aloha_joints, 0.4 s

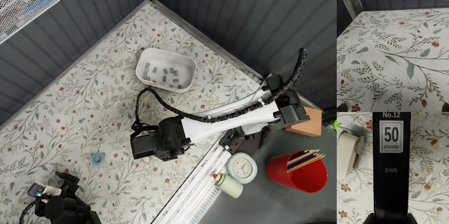R joints 55 95 72 -59 5 42, 200 -46 100, 14 6 -99, 20 -98 -3, 26. L joints -5 100 26 49 -21 0, 406 327 62, 88 27 -39, 23 -96 -16, 96. Camera 139 -8 760, 18 -21 -96, -76 -65 0
[-0.090, 1.739, 0.455, 0.851, -0.362, 0.003, 1.00, 0.952, 1.665, 1.261, -1.029, 0.091, 0.741, 0.28]

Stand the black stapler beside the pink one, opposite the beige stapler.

[-0.090, 1.739, 0.455, 0.851, -0.362, 0.003, 1.00, 0.833, 1.621, 1.170, -1.012, 0.141, 0.937, 0.22]
